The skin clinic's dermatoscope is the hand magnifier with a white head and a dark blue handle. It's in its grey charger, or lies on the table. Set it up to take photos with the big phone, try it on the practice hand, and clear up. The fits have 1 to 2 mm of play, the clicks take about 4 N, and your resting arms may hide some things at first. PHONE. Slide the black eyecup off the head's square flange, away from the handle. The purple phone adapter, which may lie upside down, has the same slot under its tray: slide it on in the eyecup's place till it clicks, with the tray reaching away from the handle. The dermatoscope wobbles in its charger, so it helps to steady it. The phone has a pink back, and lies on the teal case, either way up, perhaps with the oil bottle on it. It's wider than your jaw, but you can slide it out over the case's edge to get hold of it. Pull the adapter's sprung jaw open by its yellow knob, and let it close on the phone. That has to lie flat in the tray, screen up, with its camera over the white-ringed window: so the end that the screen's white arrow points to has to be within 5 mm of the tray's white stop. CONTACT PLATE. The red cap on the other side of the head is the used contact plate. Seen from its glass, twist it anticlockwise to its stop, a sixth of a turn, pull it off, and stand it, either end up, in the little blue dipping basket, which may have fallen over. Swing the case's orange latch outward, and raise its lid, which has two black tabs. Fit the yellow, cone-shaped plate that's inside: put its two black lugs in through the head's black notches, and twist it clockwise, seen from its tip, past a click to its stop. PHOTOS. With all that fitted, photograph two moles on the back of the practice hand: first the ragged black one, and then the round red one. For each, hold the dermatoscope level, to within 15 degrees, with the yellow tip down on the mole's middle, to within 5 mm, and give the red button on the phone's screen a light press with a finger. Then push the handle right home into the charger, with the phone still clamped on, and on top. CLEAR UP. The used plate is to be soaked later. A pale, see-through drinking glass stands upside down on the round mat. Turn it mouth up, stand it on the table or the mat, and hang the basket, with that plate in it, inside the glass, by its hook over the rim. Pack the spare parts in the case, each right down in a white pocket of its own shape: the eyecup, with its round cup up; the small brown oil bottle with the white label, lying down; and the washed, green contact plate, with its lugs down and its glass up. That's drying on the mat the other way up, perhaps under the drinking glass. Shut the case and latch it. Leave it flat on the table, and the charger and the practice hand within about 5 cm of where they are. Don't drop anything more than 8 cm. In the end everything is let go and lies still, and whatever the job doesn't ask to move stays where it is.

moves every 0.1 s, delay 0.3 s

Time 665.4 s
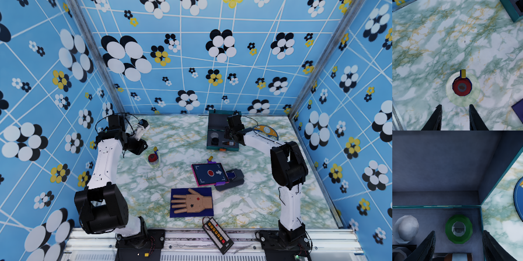C551 R551702416506572569600500491058 L436675372529583548587498451033

R501504499 L503483497503502498500
R501504500 L503483497504502498500
R501504500 L503483498504502498500
R501504500 L502485498504502498500
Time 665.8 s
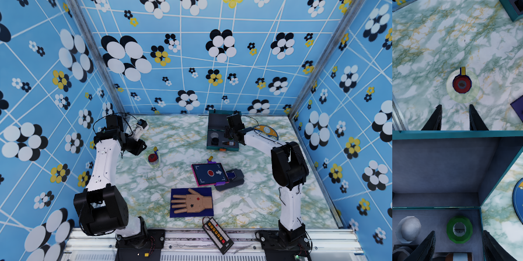C551 R550700416505572570600501491058 L435673370529583547587498450033

R501504500 L502490499
R501503500 L502496499
R501503500
R501503500
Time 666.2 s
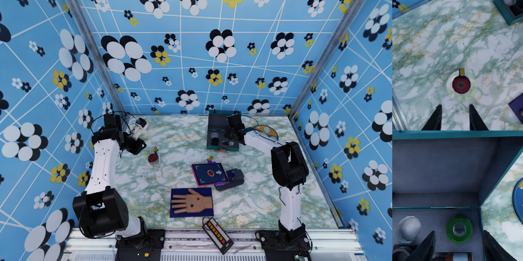C551 R550700416505572570600501491058 L435670370531581550586499449033

R501503500
R501503500
R501503500
R504484506503500499485
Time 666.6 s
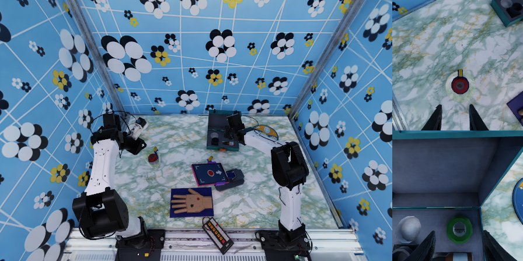C551 R550700416505572570600501492058 L436669370532581550586498448033

R507465512507500499485
R509446517510500498479
R510430522513501499487
R513421523515501499493
R514419521515501498500
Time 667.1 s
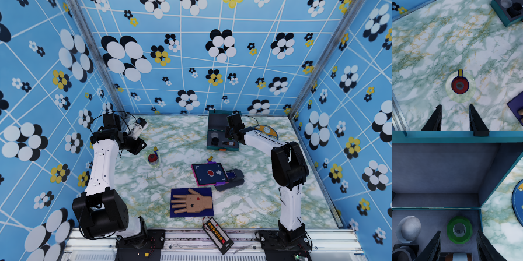C551 R550700416505571570600500493044 L436669370532581550586498448033

R511441512511501498500
R508463505507501498500
R506481499
R504487499
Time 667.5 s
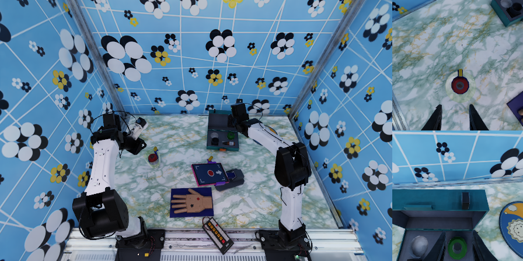C551 R552680424506561579600500493031 L436669370532581550586498448033

R504487500
R503487500
R503486500
R502486500
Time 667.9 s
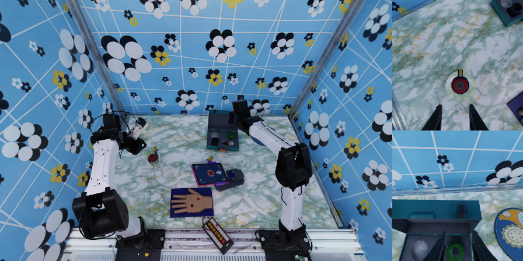C551 R553676425507559581600498493031 L436669370532581550586498448033

R502488501
R501492502
R501497501
hold
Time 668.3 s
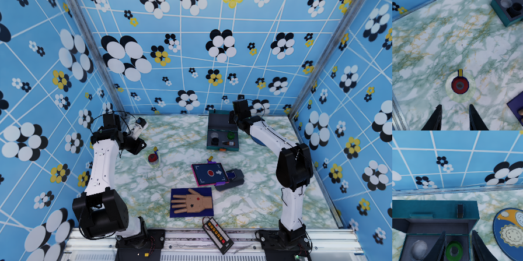C551 R554674425507558581600498492031 L436669370532581550586498448033

R500503500
R499503500
R499502500
R500502500
R499502500
R500502500
R499503500
R500502500
R500502500
R500507509
R501511515499501500500
R501513520
R501520521
R500528516496501499500
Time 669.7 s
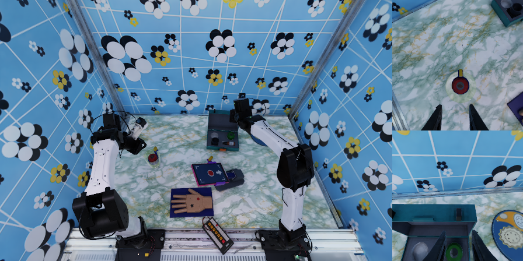C551 R554671426508556582600499492031 L436669370532581550586498448033

R499528513495500499500
R498525512496499500500
R499522511497499500500
R499522511497499500500
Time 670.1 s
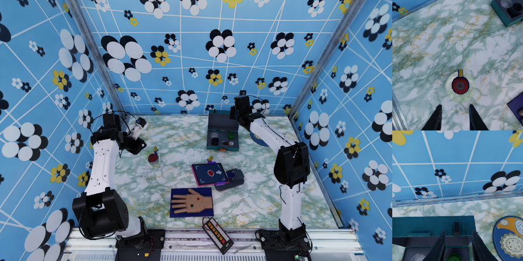C551 R555672431509555583599499490031 L436669370532581550586498448033

R498522512497499500500
R496521511497499500500
R496520508497498500500
R496519505497498500500
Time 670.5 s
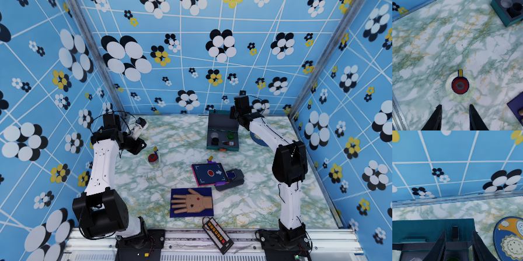C551 R556673433509555583599499489031 L436669370532581550586498448033

R496518505497498500500
R496518505497499500500
R496518504497499500500
R497516503497499499500
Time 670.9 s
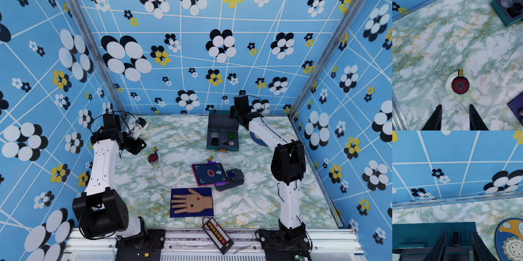C551 R556674434509555583599499489031 L436669370532581550586498448033

R498511502498499500495
R499503501499499500495
R499499500500500500495
R500497500500500500495
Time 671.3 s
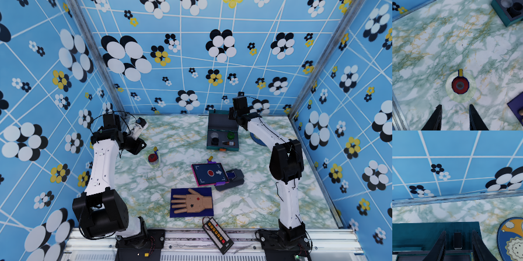C551 R555678435509557581599499490030 L436669370532581550586498448033

R501499500500500500495
R501500499500500500495
R501501499499500500495
R501501499499500500495
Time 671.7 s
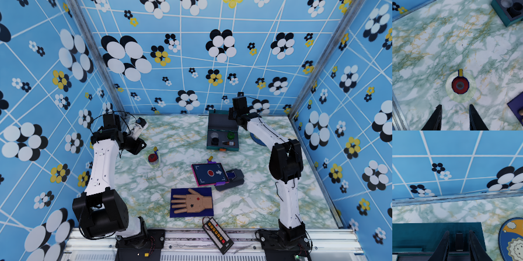C551 R555678435508557582600499490023 L436669370532581550586498448033

R500501499499500499495
R500500499500500500495
R500500500500500500495
R500500500500500500495
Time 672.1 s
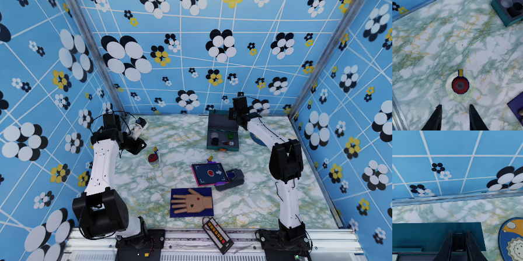C551 R555678435508558581600499490016 L436669370532581550586498448033

R500500500500500500495
R500500500500500500495
R500500500500500500495
R500500500500500500495
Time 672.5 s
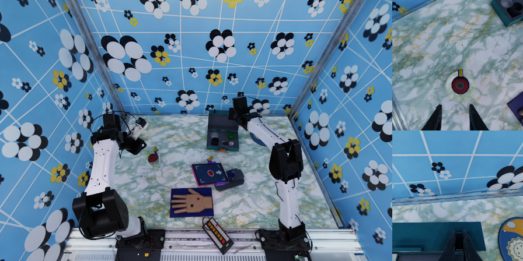C551 R555679435508558581600499491009 L436669370532581550586498448033

R500500500500500500508
hold
hold
hold
R499500485498500500500
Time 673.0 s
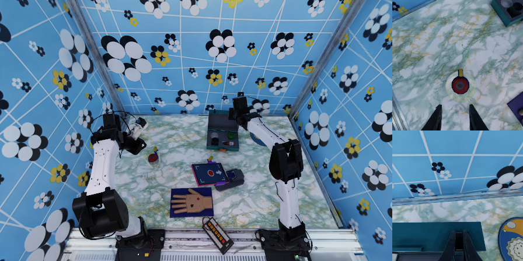C551 R555679435508558581600499491009 L436669370532581550586498448033

R497501470495500500500
R497502468495500500500
R498505458491501500500
R496508452490501500500
R496509456490501500500
R496514453489501500500
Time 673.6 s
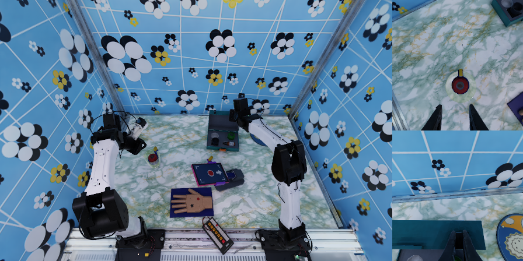C551 R555678432508558581600500491009 L436669370532581550586498448033

R495519451488500500500
R496519455488500500500
R496526454487500500500
R495531454487500500500
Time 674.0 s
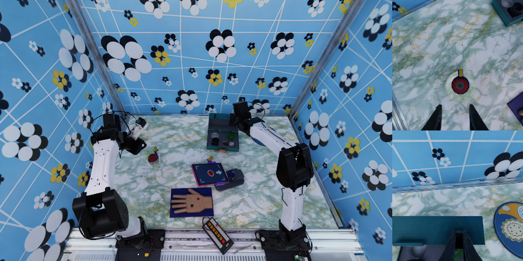C551 R555678423508561579600500490009 L436669370532581550586498448033

R496531457488500500500
R496537458487500500500
R496543458486500500500
R496541462486500500500
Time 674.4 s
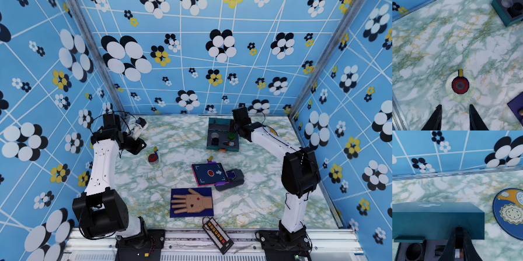C551 R554682412508566575600500490009 L436669370532581550586498448033

R496549462485500500500
R496555463484500501500
R497554466484499500500
R497555470485499501500
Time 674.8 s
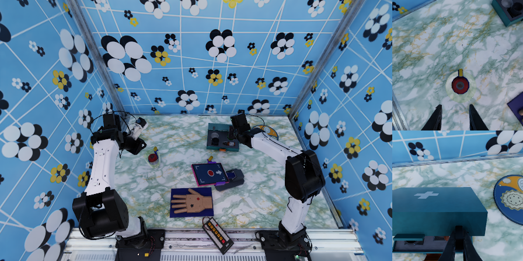C551 R553687405508569572599500490009 L436669370532581550586498448033

R498553475486499501500
R498556477486500500500
R498556480487500500500
R498551484488500500500
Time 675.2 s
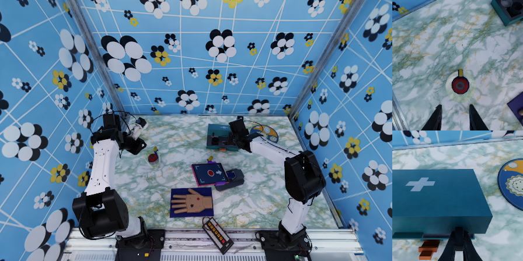C551 R552695399507574566600500490009 L436669370532581550586498448033

R499544487490500501500
R499537490492501501500
R499535491493500501500
R498528492495500501500
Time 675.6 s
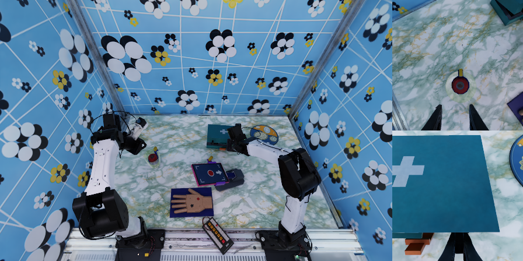C551 R552707395506581558600499491009 L436669370532581550586498448033

R498522492496500501500
R498516492497500501500
R499514493497500501500
R499503492499500501528
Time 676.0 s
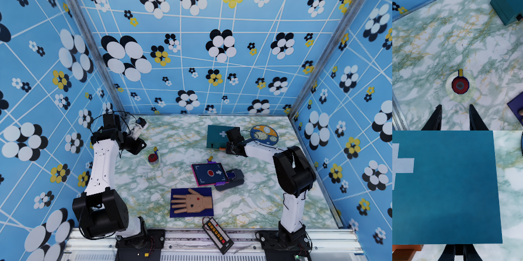C551 R551714394507583555600498490009 L436669370532581550586498448033

R499491492501500500528
R500490493501500500516
R500488496
R499474487
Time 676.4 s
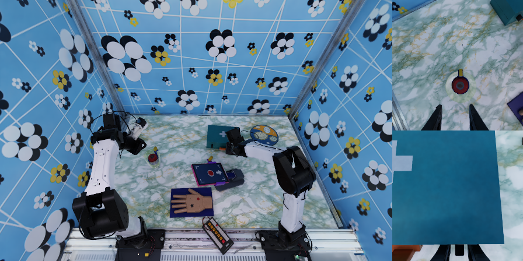C551 R551714394506583555600499490020 L436669370532581550586498448033

R498460477
R492445480498500501495
R487438487495499501495
R478446492487500501495
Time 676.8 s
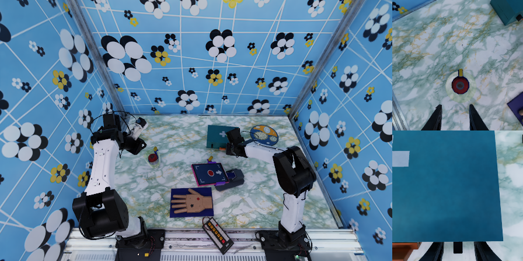C551 R552713392506584554600499490036 L436669370532581550586498448033

R472458488481499501495
R469493474474499499495
R474524460469499497495
R485536456471500496495
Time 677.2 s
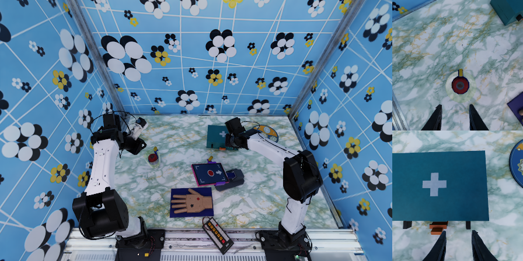C551 R545692394502583555600503491030 L436669370532581550586498448033

R494532463477501496495
R498522474484501498495
R498516482489501499495
R497515485491500499495
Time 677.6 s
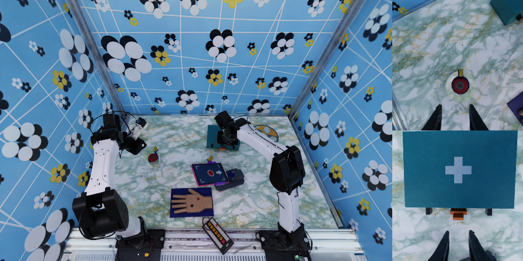C551 R536695390501593536600502492023 L436669370532581550586498448033

R498513487492500499495
R498511488493500499495
R498510489493500499495
R499510489493500499495
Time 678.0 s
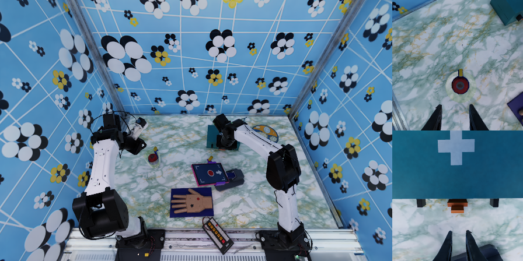C551 R536701386502596527600501491015 L436669370532581550586498448033

R499510489493500499495
R500508489494500499495
R500505490495500498500
R501503491496500498500
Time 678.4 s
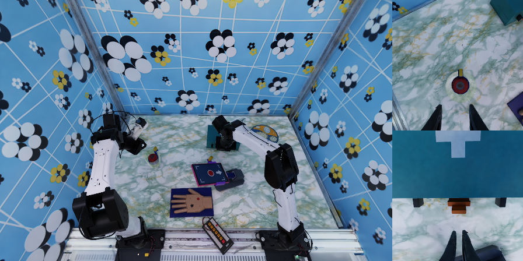C551 R535704385501597523600501490005 L436669370532581550586498448033

R501502491496500498500
R501502491496500498500
R501501491496500498500
R501501491496500498500
R501501492497500498500
R500501494
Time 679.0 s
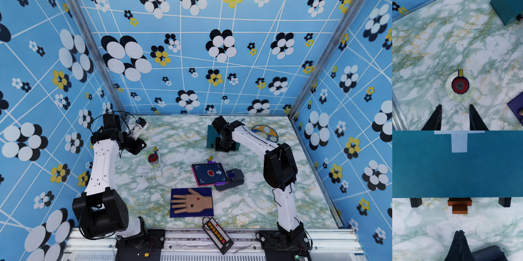C551 R535705385501598521600501490000 L436669370532581550586498448033

R499501496
hold
hold
hold
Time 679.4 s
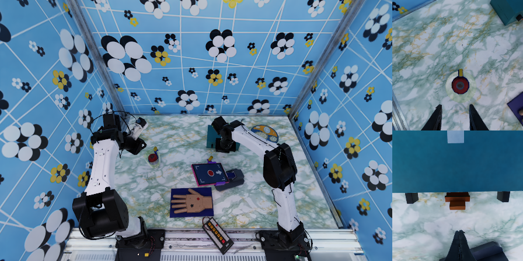C551 R535706383503598519599499490000 L436669370532581550586498448033

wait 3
R500512504
R500522506
R500523506
R502525505
R503523506
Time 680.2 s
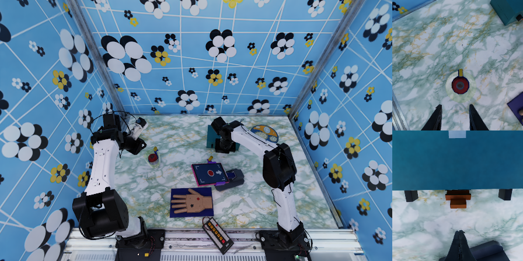C551 R535706383503598518600499490000 L436669370532581550586498448033

R503516506
R504511504
R504507503
R504505501
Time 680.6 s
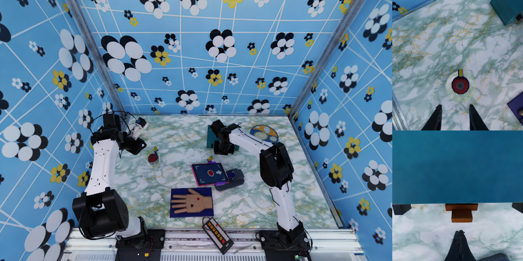C551 R534713384503598518600499490000 L436669370532581550586498448033

R505505501
R505505500
R505503503
R504500507
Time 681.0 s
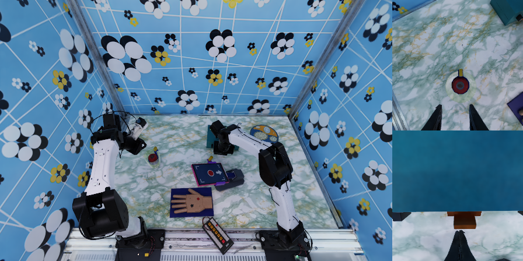C551 R534714385502598519600499490000 L436669370532581550586498448033

R503498511
R502496514
R502494513
R502493511
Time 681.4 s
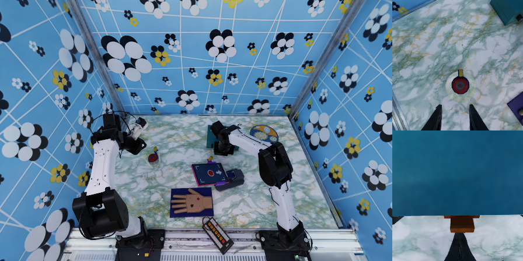C551 R534715385503598518600499490000 L436669370532581550586498448033

R502494509
R502493511
R503494513
R503494512
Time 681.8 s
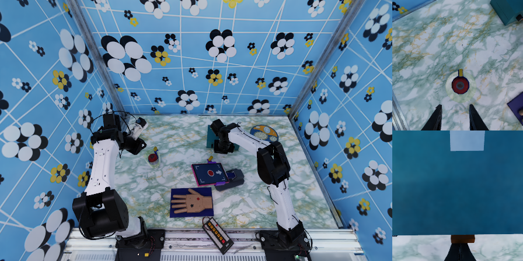C551 R534715388503598518600498491000 L436669370532581550586498448033

R502495510
R502496506
R502496505
R502496505
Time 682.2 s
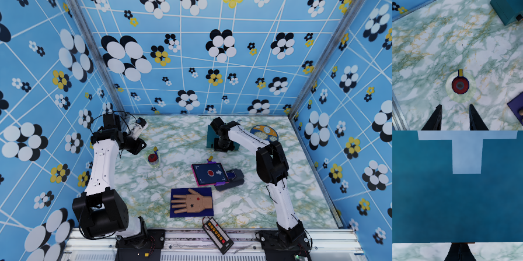C551 R535714390503598518600499491000 L436669370532581550586498448033

R502496505
R502497504
R501497504
R501498504
